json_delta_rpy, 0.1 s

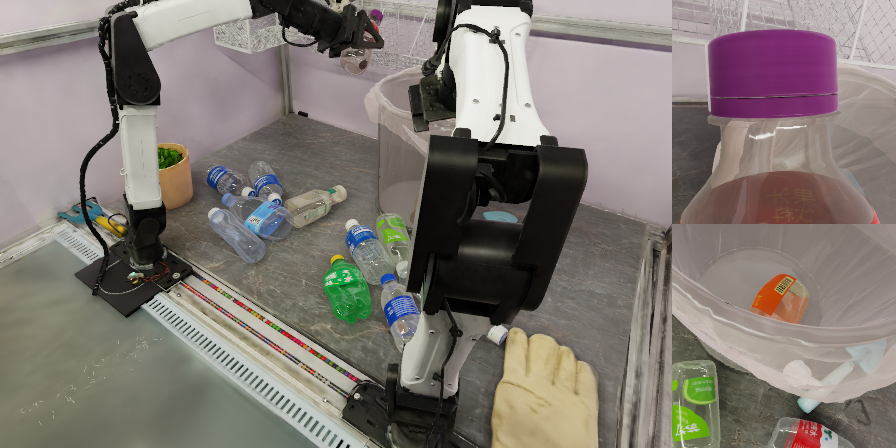R 331 -165 316, 63 25 -73, 54 -82 19, 84. L 476 84 358, 77 -45 -46, -25 -87 43, 55. Camera -255 -355 577, 63 45 -63, 58 -82 0

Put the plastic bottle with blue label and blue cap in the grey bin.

{"right": {"position": {"x": -7.2, "y": -1.7, "z": -5.3}, "rotation": {"roll": -0.7, "pitch": 1.3, "yaw": 0.3}}, "left": {"position": {"x": -1.4, "y": -0.1, "z": 6.6}, "rotation": {"roll": -0.2, "pitch": -0.9, "yaw": 0.0}, "grip": 0.16}}
